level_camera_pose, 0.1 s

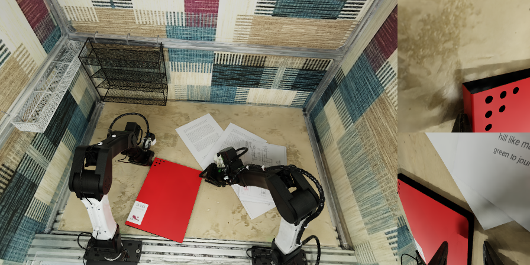R 49 943 411, -68 71 18, 68 70 -20, 35. L -197 947 476, 38 93 4, 88 -34 -33, 0. Camera 967, 2 82 57, 100 -3 0
R512736353432571518568570480035 L451737369538593504588466467000

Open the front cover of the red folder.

R512735352433571519568570479036 L451737369537593504588466468000
